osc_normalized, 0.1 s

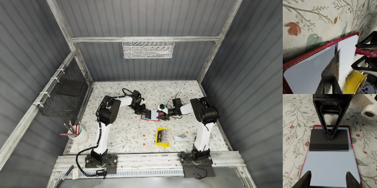R 333 -99 24, 12 88 -47, 99 -14 0, 52. L 346 -2 23, -14 -68 -72, -11 -71 69, 12. Camera -148 42 876, 64 -1 -77, -2 -100 -1

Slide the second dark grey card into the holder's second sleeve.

[0.000, 0.000, 0.000, 0.000, 0.000, 0.000, -0.09, 0.000, 0.000, 0.000, 0.004, -0.003, -0.004, 0.76]
